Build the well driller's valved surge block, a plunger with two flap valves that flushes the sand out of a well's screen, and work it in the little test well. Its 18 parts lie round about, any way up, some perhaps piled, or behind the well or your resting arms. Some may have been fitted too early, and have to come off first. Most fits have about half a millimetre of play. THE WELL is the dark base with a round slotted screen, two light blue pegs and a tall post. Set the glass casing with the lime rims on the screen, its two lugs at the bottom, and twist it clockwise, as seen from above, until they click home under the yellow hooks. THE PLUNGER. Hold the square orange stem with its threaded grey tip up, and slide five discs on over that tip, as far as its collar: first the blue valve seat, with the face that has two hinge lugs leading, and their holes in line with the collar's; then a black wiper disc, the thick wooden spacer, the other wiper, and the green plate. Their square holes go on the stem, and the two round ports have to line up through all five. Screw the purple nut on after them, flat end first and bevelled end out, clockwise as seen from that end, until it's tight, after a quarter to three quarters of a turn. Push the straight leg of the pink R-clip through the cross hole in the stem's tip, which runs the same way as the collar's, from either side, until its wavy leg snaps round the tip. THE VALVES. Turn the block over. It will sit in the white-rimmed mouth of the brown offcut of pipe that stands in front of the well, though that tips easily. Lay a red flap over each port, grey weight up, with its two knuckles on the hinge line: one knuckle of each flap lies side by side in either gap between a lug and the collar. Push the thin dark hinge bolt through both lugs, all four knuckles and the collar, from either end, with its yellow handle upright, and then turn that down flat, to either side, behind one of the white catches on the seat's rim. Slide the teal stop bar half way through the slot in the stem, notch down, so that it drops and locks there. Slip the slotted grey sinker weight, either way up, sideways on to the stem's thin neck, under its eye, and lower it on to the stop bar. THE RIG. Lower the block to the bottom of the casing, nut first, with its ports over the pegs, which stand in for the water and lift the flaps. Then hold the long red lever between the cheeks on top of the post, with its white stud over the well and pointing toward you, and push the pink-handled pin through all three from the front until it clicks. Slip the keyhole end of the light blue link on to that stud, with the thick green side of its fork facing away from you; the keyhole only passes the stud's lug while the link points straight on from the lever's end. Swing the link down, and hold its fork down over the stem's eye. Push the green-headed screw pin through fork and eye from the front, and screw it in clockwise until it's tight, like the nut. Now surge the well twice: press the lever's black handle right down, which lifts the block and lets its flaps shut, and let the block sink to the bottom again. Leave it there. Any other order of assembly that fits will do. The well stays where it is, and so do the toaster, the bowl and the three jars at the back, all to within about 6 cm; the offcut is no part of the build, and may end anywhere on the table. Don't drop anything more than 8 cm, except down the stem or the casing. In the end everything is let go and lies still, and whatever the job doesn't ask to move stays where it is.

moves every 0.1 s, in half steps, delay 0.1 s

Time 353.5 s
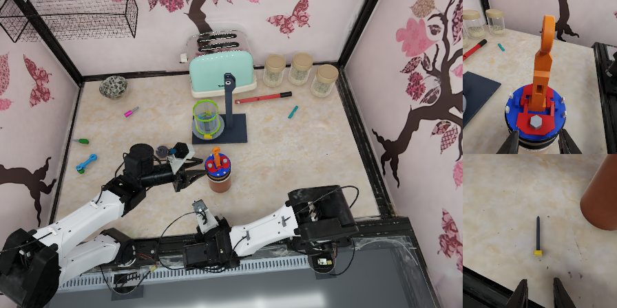C563 R475716299464571561586499552026 L477685336590530533537489408035

L510466507521508491500
L510462505521508491500
L508462502519506491500
L508464502518506493500
L508464502516506493500
